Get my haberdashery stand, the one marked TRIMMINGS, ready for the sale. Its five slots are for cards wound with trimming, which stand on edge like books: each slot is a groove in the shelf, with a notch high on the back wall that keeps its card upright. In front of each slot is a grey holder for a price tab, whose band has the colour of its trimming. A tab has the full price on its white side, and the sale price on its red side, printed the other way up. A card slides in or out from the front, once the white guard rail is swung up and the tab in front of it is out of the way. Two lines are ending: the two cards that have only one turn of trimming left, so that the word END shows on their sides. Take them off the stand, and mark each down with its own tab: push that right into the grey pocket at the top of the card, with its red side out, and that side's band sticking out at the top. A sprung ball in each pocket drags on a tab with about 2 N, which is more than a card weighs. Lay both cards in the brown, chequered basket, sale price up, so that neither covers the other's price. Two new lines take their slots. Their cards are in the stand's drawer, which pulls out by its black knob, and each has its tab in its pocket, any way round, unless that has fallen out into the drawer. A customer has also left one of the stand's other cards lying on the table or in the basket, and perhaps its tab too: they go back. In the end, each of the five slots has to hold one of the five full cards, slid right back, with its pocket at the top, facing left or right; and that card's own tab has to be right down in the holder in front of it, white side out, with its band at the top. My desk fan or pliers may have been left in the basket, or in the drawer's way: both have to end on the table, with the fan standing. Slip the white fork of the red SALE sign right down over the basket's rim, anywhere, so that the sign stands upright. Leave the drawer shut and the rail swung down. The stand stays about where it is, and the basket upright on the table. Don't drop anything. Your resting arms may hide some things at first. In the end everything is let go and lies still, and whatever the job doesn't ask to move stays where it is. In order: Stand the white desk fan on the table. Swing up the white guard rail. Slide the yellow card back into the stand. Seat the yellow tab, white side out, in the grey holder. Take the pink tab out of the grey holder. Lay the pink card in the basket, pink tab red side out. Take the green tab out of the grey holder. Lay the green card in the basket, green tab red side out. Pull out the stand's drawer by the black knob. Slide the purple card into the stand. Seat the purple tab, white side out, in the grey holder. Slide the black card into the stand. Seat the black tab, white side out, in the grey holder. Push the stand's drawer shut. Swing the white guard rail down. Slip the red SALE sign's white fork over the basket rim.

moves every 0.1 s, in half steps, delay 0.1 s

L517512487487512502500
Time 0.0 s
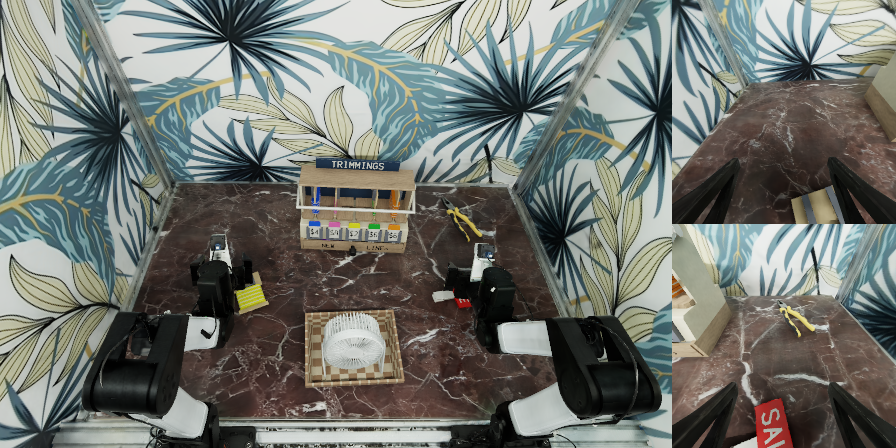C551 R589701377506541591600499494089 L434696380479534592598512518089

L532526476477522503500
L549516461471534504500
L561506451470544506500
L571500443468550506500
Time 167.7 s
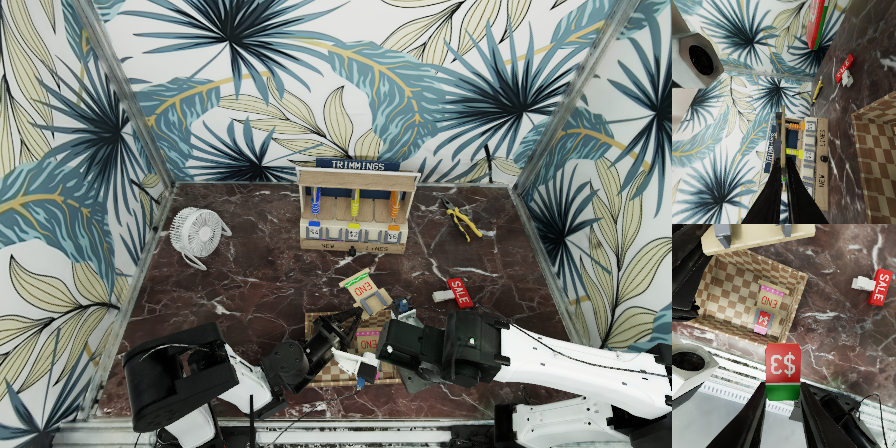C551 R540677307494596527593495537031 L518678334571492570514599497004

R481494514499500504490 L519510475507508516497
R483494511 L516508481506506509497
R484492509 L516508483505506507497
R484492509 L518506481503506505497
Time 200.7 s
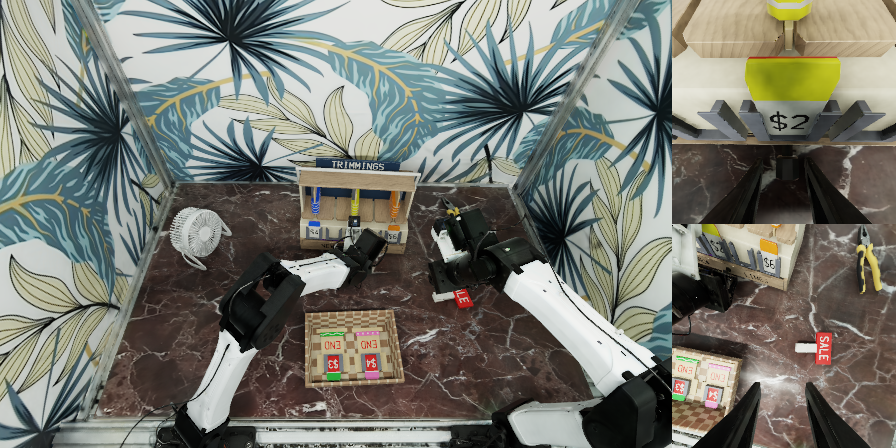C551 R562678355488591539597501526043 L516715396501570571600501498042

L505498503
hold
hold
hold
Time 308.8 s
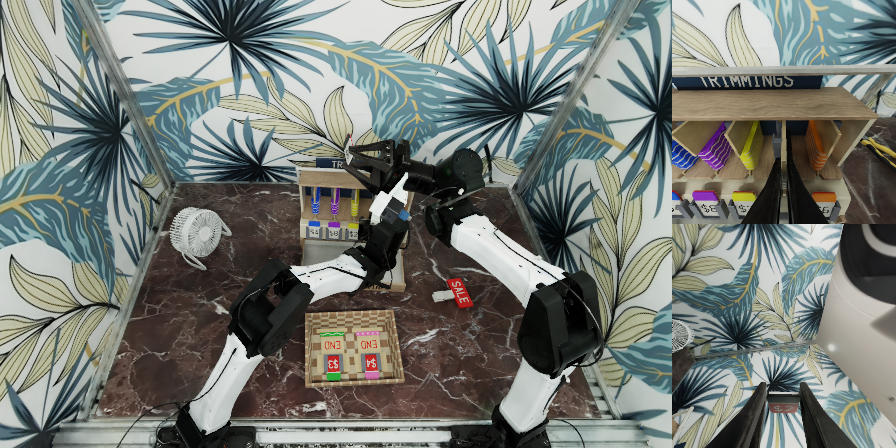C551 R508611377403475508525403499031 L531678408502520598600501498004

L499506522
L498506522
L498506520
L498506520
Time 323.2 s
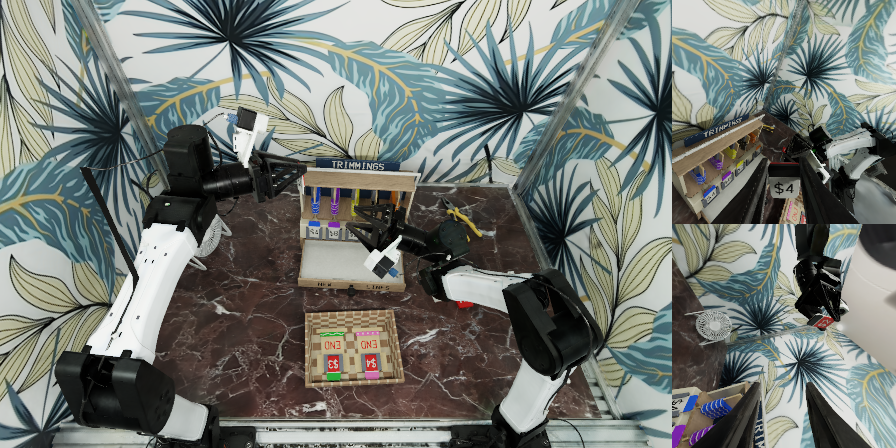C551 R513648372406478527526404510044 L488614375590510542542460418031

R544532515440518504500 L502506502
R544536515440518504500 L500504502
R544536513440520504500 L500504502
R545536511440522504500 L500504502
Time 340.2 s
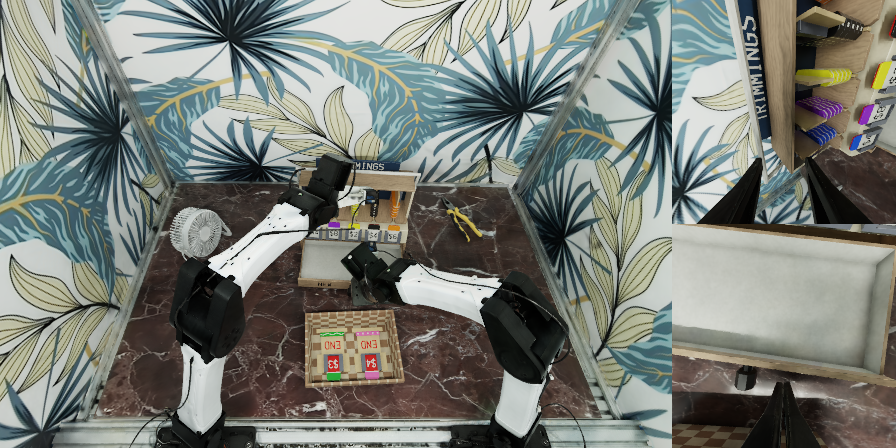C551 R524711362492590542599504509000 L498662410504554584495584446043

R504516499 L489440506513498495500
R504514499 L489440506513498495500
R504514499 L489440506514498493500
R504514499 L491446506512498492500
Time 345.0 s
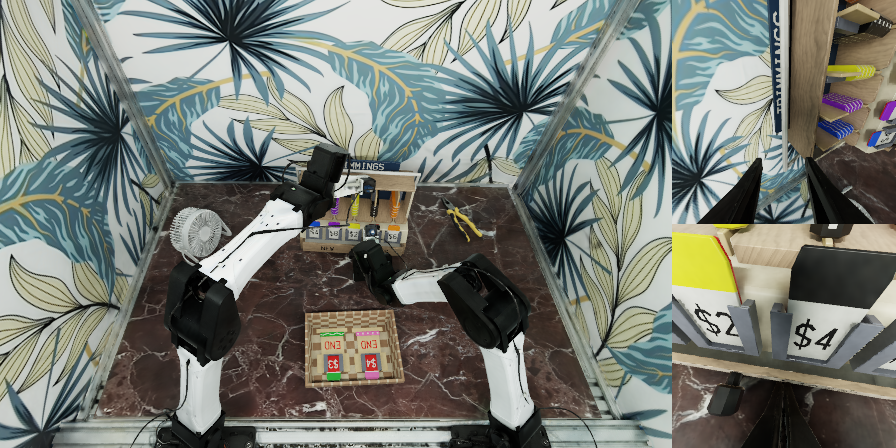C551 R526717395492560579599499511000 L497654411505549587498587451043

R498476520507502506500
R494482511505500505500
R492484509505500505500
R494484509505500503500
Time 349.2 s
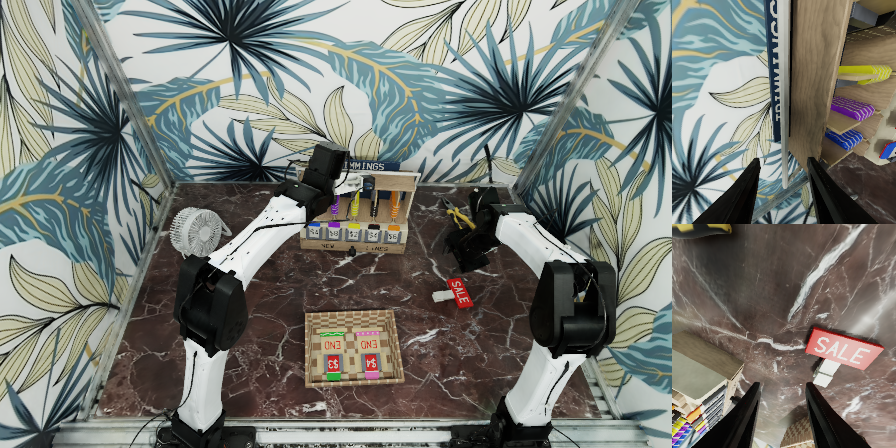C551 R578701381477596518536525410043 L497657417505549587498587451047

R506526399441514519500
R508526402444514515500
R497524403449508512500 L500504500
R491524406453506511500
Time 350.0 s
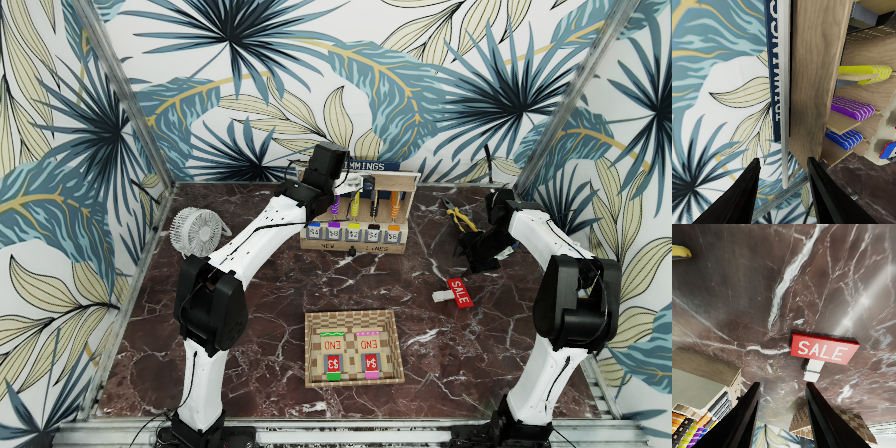C551 R584702379471595511525519405043 L497657417505549587498587451047

R489524414457504510500
R483522413457502510500
R479522414460500508500
R479522414460500508500
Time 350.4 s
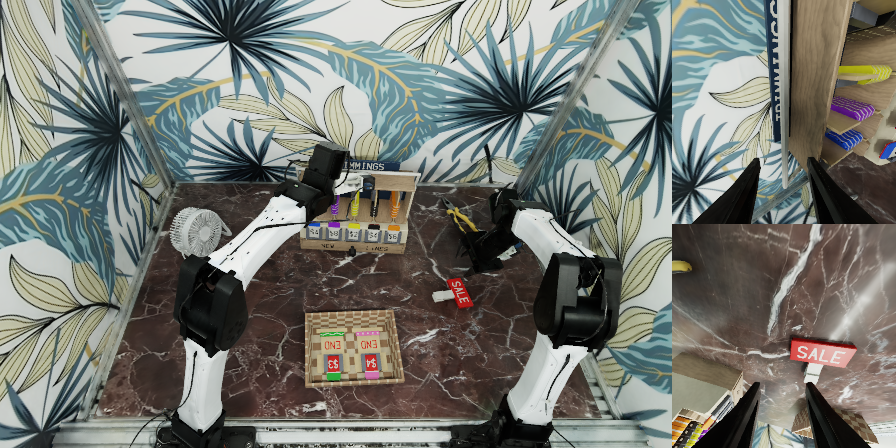C551 R586702379471595511523518404043 L497657417505549587498587451047

R479522414460500508500
R479522414460500508500
R480522416460500506500
R485520423464500505500
R489514436471500504500
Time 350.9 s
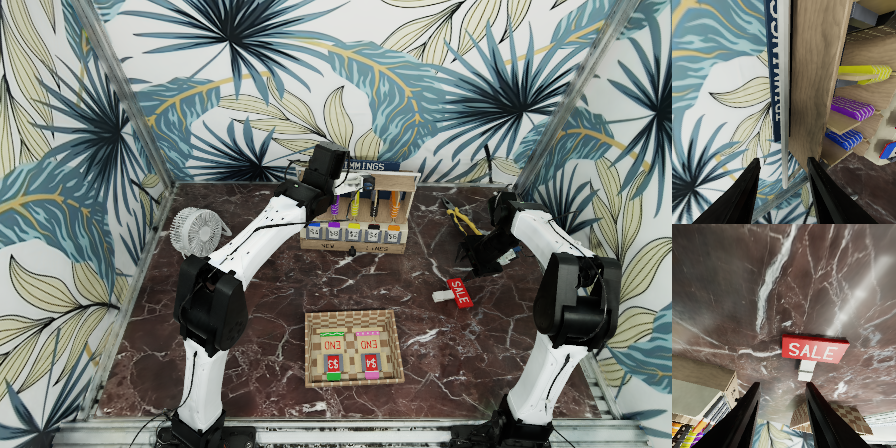C551 R585704376469595505522512403043 L497657417505549587498587451047

R491504453477498503500
R494498468485498501500
R496498479490498500500
R498496489
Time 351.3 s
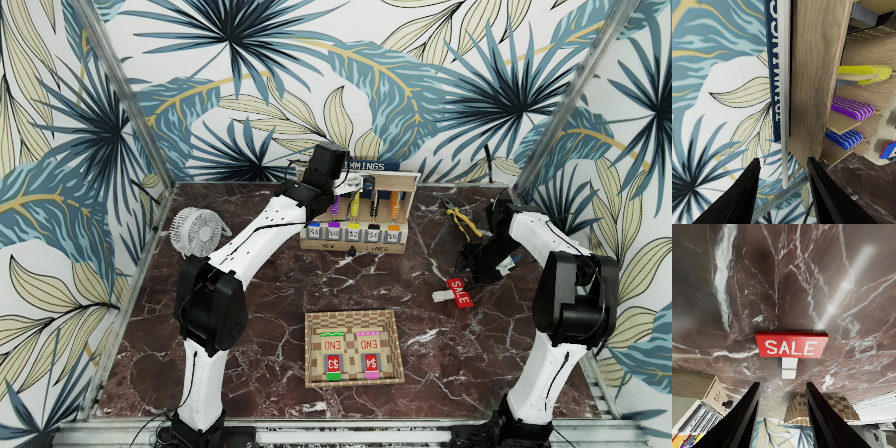C551 R584705370467594495522502403043 L497657417505549587498587451047

R501496496
R502496500
R501496504
R503498505
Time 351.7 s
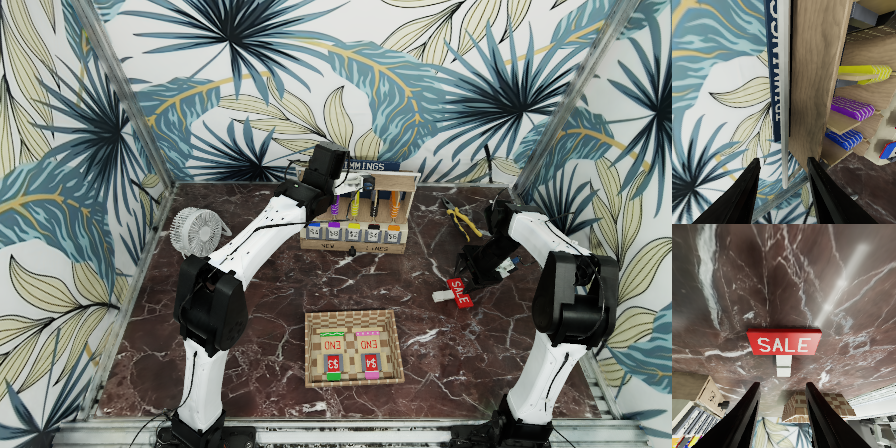C551 R583705368467594493522500403043 L497657417505549587498587451047

R503498507
R503496507
R503496507
R503498505
R501498504
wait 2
L500504502
L501508506
L502512513498500500500
L500516518
L503520525496500499500
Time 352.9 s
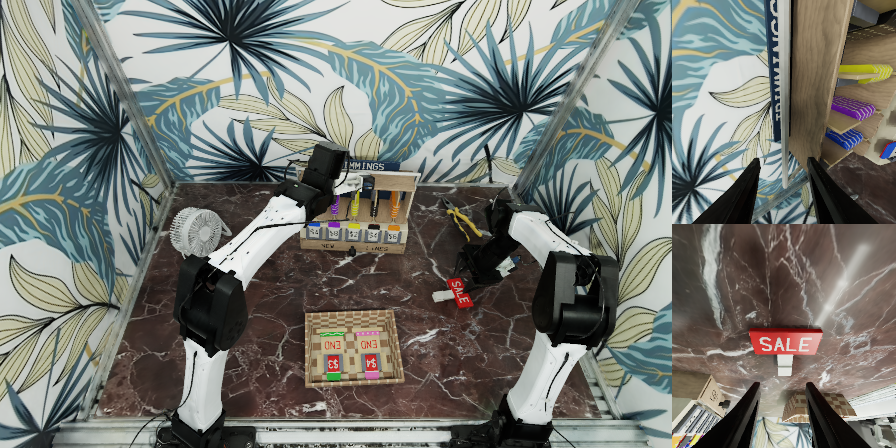C551 R583705369467594493522501403043 L496657417505549587498587451047

L505520527
L507516524
L506514520
L506510520
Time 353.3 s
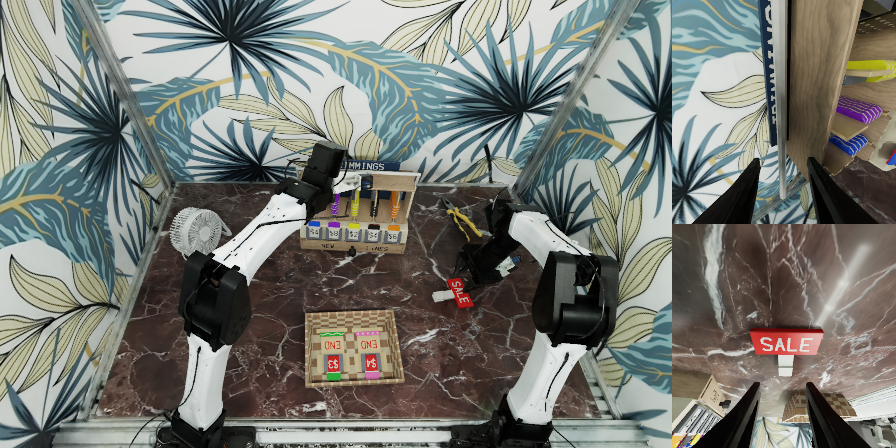C551 R583705369467594494522501403043 L496659420504550587498587450047

L506510520498502500500
L506512520
L506512520
L507512516
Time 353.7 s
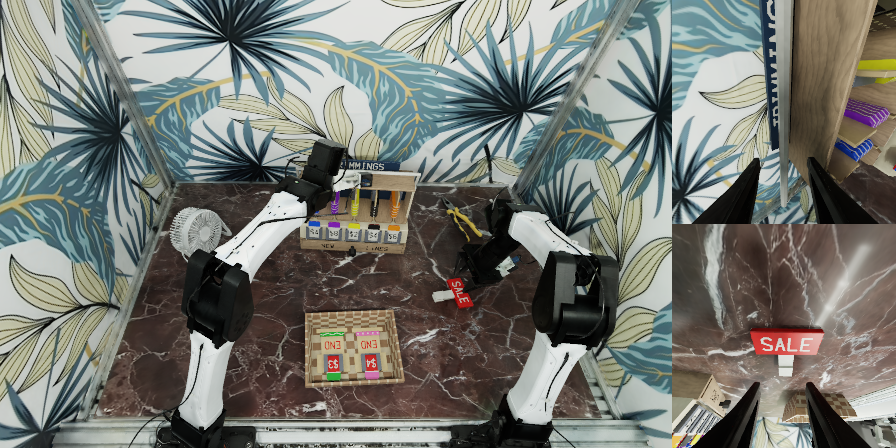C551 R583705369467594494522501403043 L496660422504550587499587450047

L506510511
L507508507
L507508507
L507508507
L507508507
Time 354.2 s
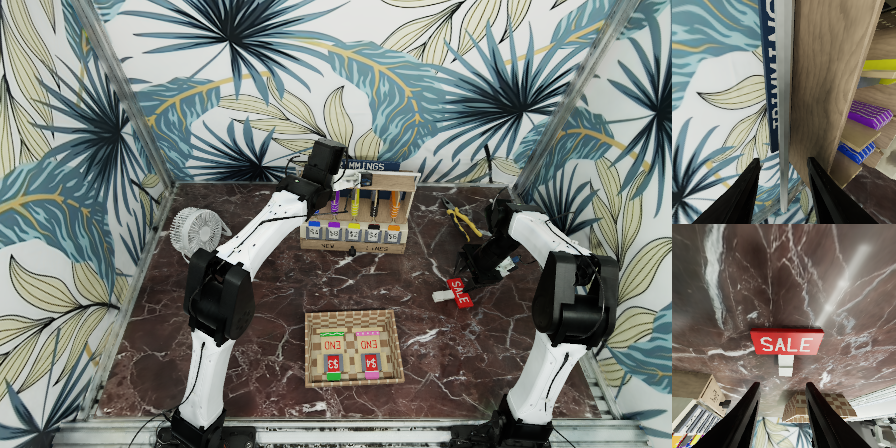C551 R583705369467594494522501403043 L496660423504550587499587450047

L505508505
L502506502
hold
hold
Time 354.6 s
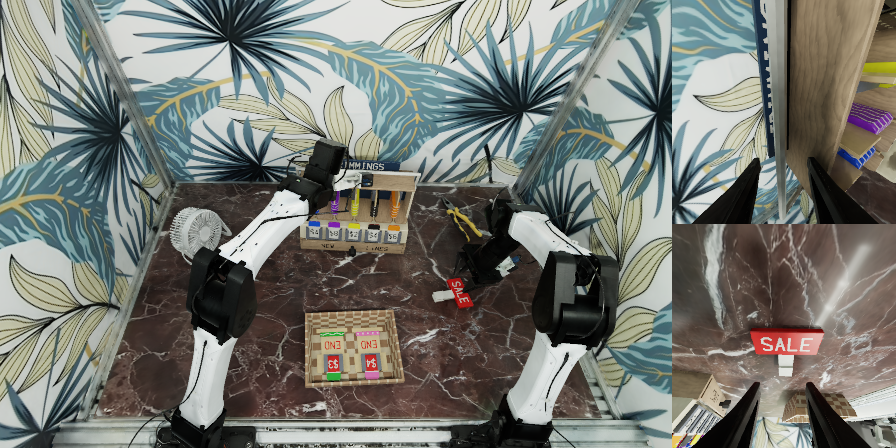C551 R583705369467594494522501403043 L497662423505551586498586449047

hold
hold
hold
hold
L500500500500498500465
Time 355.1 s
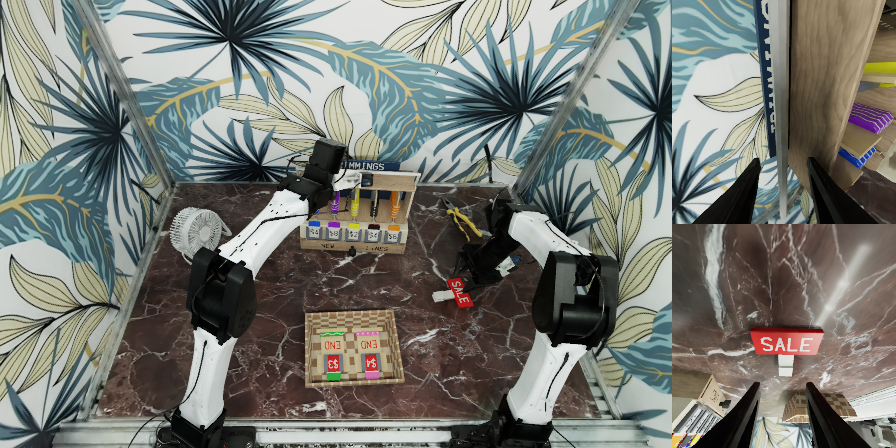C551 R583705369467594494522501403044 L497661423505551586498586450047

L500500500500498500465
L500500500500498500481
hold
hold
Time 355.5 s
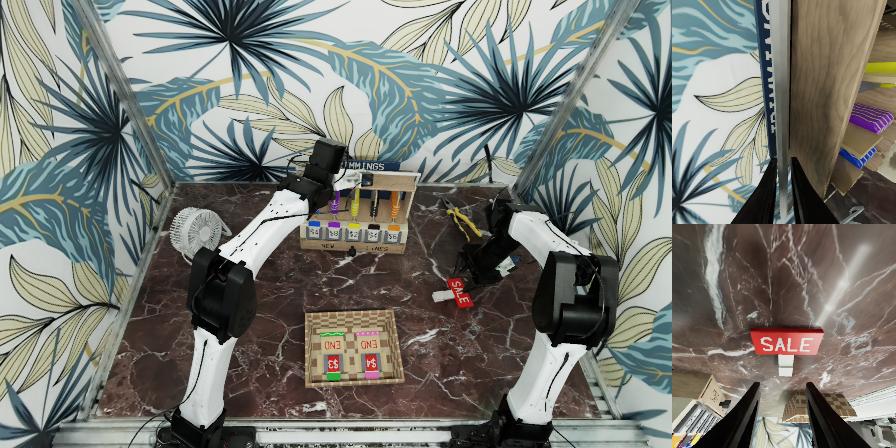C551 R583705369467594494522501403044 L497661423505551586498586449013

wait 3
L502492498507500497500
L502484498513498497500
L502486488517498495500
L499482477521498496500
L495484466521498496500
L494488462520498500500
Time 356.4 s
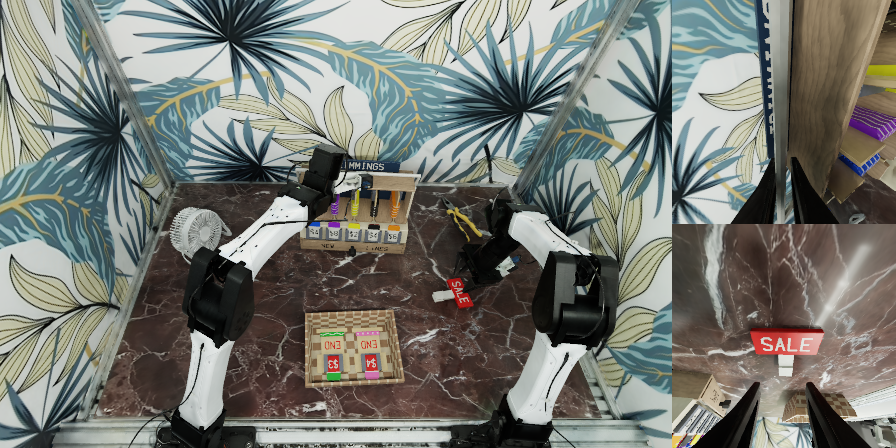C551 R583705369467594494522501403044 L497663422505544589501590456013

L495490464520498500500
L495492464520498500500
L497494467522498501500
L497496467522500501500
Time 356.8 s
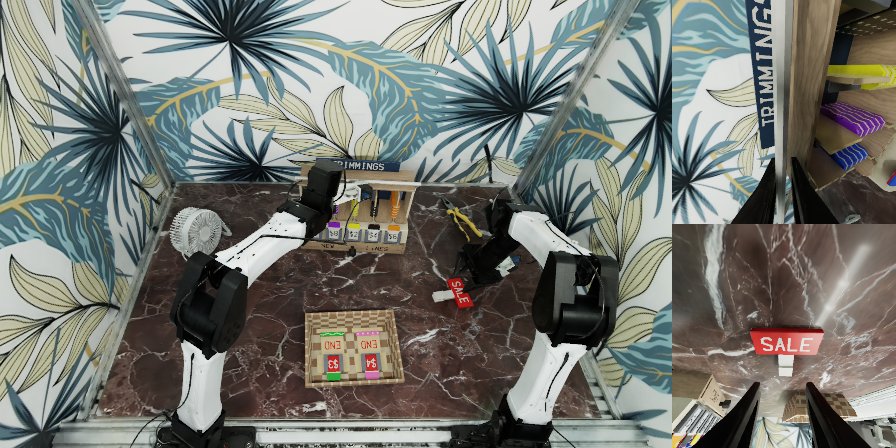C551 R583705369467594494522501403044 L497665418505538592501592462013

L496498471522500501500
L495500473522500501500
L497502475523500499500
L497504477523500499500
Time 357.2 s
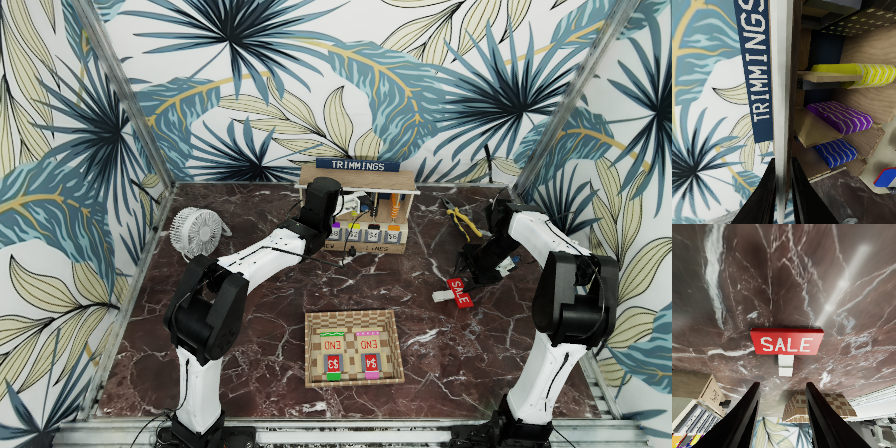C551 R583705369467594494522501403044 L496668415505530595501595469013

L498504479523500499500
L497500483523500499500
L498502487525498499500
L498508489527498499500
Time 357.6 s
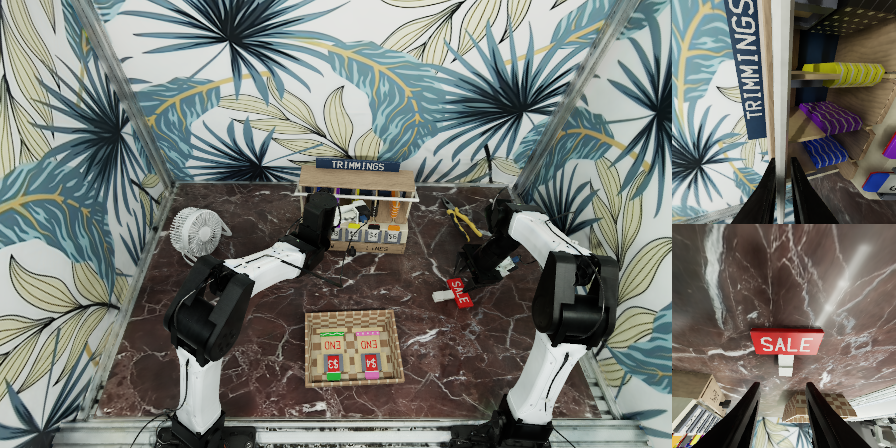C551 R583705369467594494522501403044 L496672413506523597502597477013

L502522492527498499500
L501536494526500501500
L501544496520500502500
L499542496516500503500
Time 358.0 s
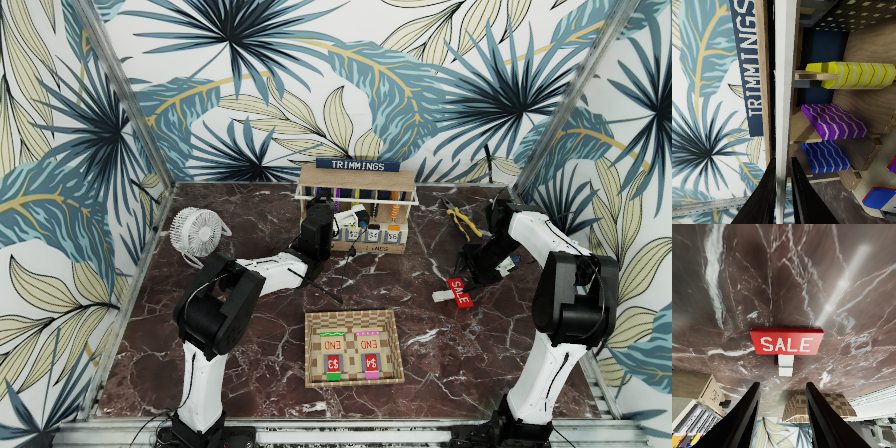C551 R583705369467594494522501403044 L496676413505510599503599490013

L499532496513500505500
L497518495512500502500
L497518493507500504500
L498522491
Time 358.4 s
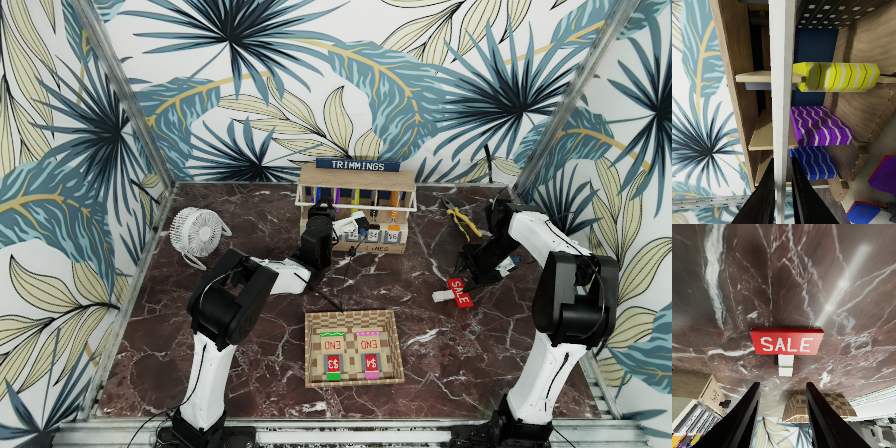C551 R583705369467594494522501403044 L496679414505504600503600495013

L498528491499500506500
L496534491496500507500
L495538493494500507500
L496536491494500507500
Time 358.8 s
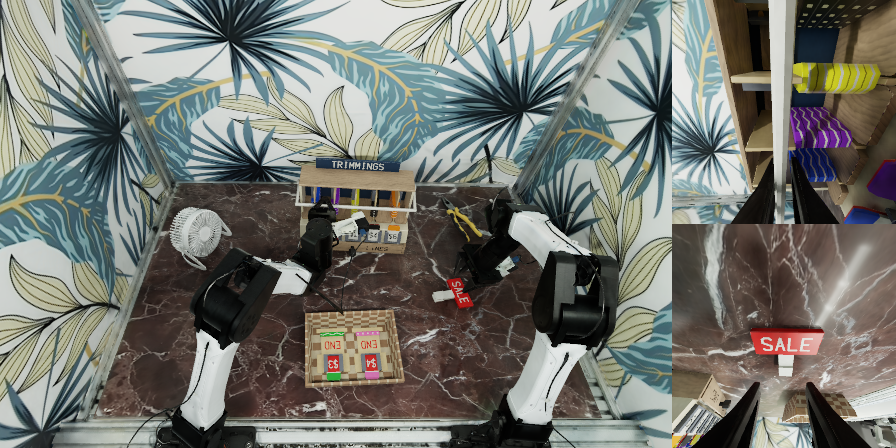C551 R583705369467594494522501403044 L497680414505503600503600497013

L496532491494500507500
L496526489495500505500
L496524489495500505500
L496524489495500505500
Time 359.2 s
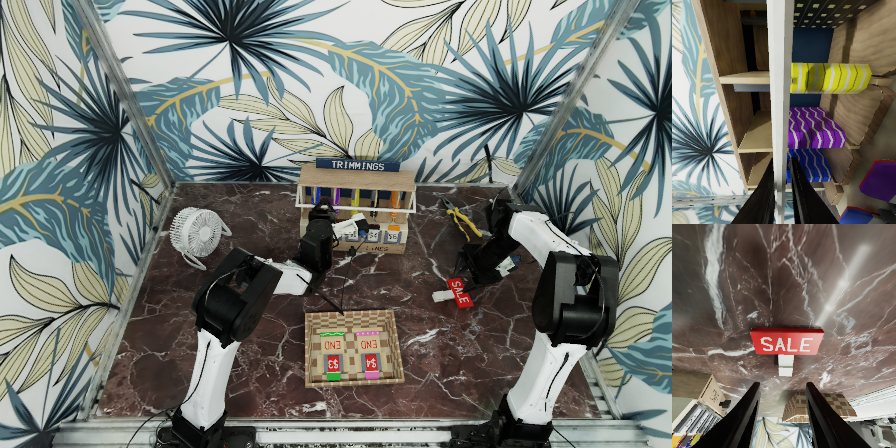C551 R583705369467594494523501403044 L497681415505503600503600497013

L496524491495500505500
L496522491497500505500
L497516493
L499510496
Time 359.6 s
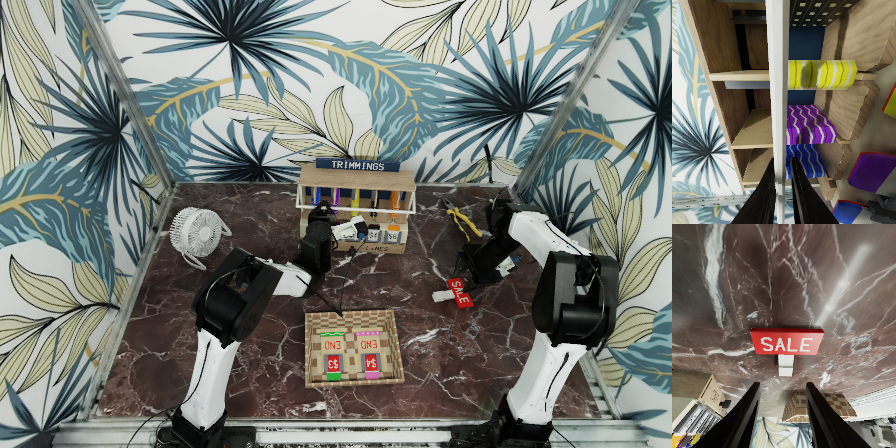C551 R583705369467594494523501403044 L496683414505504600501600496013

L500508500
L500506500
L500506500
L500504500
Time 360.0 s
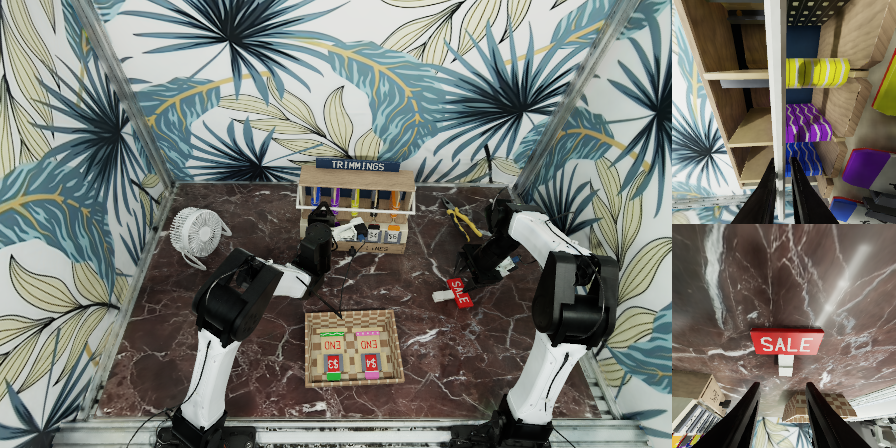C551 R583705369467594494523501403044 L496684413505504600500600496013

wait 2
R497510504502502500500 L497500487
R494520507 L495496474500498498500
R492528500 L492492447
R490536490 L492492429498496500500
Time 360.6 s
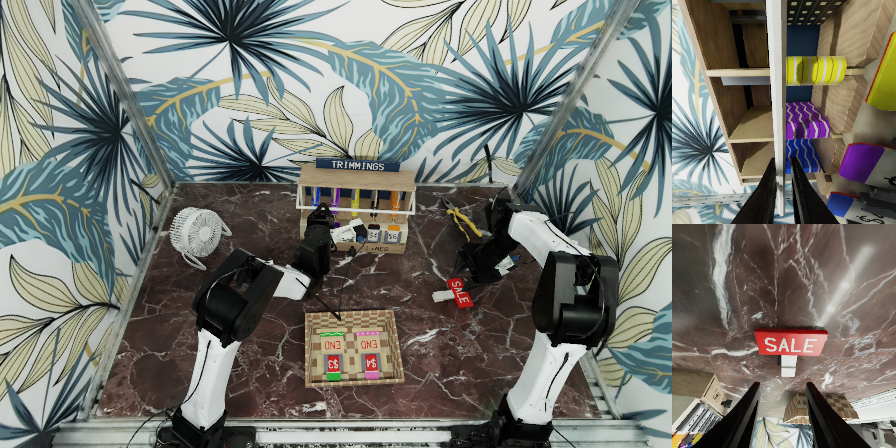C551 R583705370467594496523503403044 L495684412505503600501600497013

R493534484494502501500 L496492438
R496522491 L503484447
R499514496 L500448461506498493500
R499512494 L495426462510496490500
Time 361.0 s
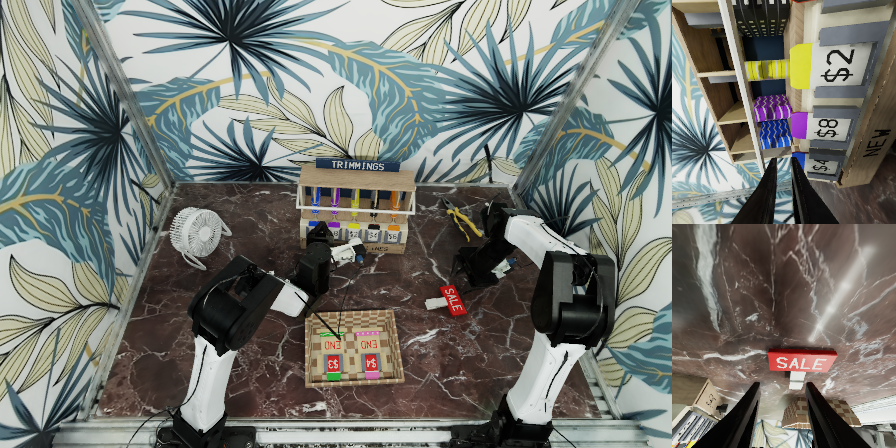C551 R582708369467594495524503403044 L495691401504511599495599489013

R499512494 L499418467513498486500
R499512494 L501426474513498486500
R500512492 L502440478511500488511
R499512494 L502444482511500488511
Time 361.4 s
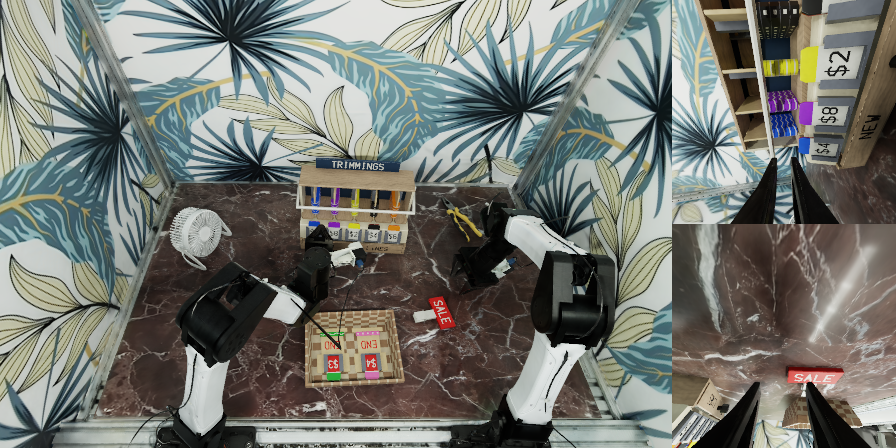C551 R582708370467594495523503403044 L494687396504510599495599490015

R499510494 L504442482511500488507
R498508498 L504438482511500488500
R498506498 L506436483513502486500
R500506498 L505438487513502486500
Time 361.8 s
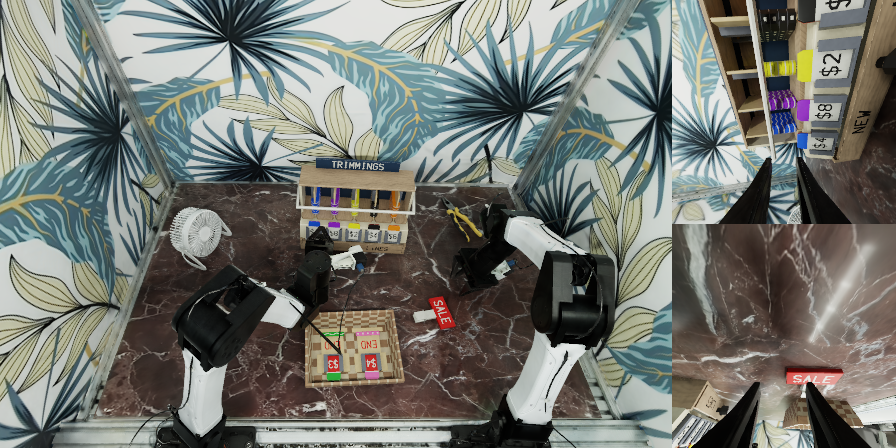C551 R582709369467594495522502403044 L495687393504511599495599489024

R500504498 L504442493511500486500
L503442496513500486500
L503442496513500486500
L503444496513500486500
